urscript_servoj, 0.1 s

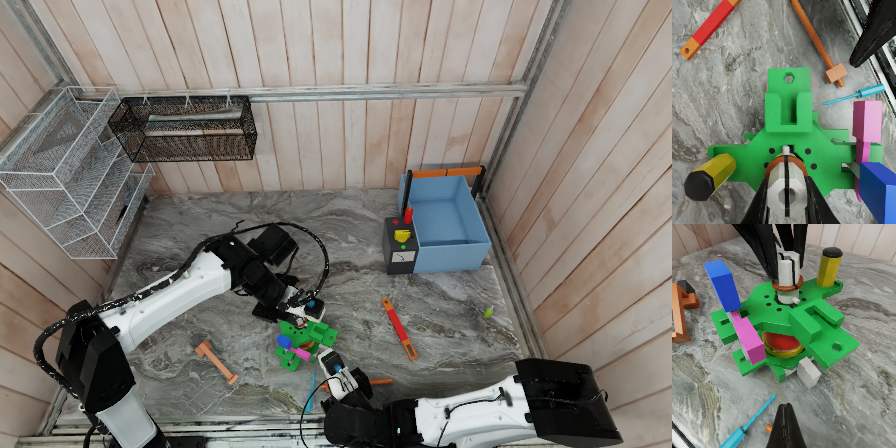R joints 89 61 15 8 49 31, 133 -62 101, 76 48 -43, 53 -85 0, 0. L joints -42 102 88 -63 21 72, 240 7 153, -10 -39 -91, -90 43 -9, 24. Camera -115 -96 903, 63 1 -78, -2 -100 -3
servoj([1.5460, 1.0712, 0.2602, 0.1315, 0.8548, 0.5493]) # right
rq_move(255) # right
servoj([-0.7272, 1.7858, 1.5307, -1.0990, 0.3646, 1.2561]) # left
rq_move(191) # left

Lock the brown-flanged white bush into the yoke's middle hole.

servoj([-0.7344, 1.7705, 1.5091, -1.0958, 0.3425, 1.2440]) # left
rq_move(255) # left
